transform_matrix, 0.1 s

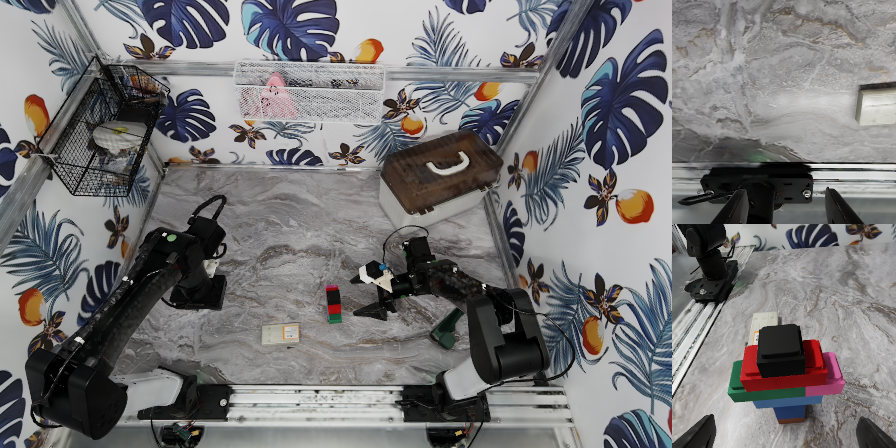R 227 -94 120, -10 92 -38, 99 6 -10, 85. L 178 248 171, -5 2 -100, 0 -100 -2, 49. Camera -123 -25 946, 57 -2 -82, 1 -100 2
right matrix: 0.071 0.993 -0.095 0.227 0.384 0.061 0.921 -0.094 0.920 -0.102 -0.377 0.120; gripper: 0.085
left matrix: 0.999 -0.002 -0.046 0.178 -0.001 -1.000 0.022 0.248 -0.046 -0.022 -0.999 0.171; gripper: 0.049

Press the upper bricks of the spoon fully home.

right matrix: -0.006 0.993 -0.117 0.227 0.198 0.116 0.973 -0.094 0.980 -0.017 -0.198 0.124; gripper: 0.084
left matrix: 0.999 -0.002 -0.047 0.178 -0.001 -1.000 0.022 0.248 -0.048 -0.022 -0.999 0.170; gripper: 0.050
